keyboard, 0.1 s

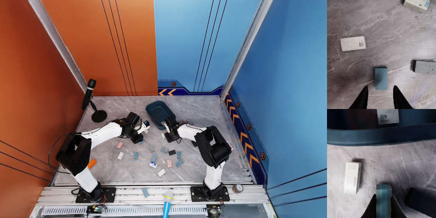R 46 861 468, -16 93 32, 90 0 44, 19. L -161 820 441, 28 94 21, 63 -1 -78, 38. Camera 874, 0 76 64, 100 1 0

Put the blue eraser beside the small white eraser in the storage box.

R> x13
